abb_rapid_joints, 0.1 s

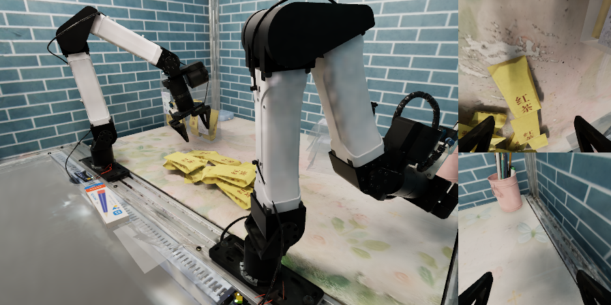R joints -32 86 22 42 -15 0, 347 -468 96, 89 -26 -37, -31 -95 -10, 92. L joints -21 82 53 -42 4 -107, 277 180 85, 27 -18 -94, 95 -7 29, 90. Camera -292 -502 377, 67 63 -39, 68 -73 0
T_ROB_R: MoveAbsJ [-31.8,86.3,21.9,42.4,-14.9,0.5], vmax, fine, tool0;
T_ROB_R: g_MoveTo 92.4;
T_ROB_L: MoveAbsJ [-21.1,82.3,53.2,-42.2,4.3,-106.7], vmax, fine, tool0;
T_ROB_L: g_MoveTo 89.5;

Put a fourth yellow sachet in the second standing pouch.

T_ROB_L: MoveAbsJ [-21.7,89.6,55.7,-44.1,9.5,-114.8], vmax, fine, tool0;
T_ROB_L: g_MoveTo 90.0;
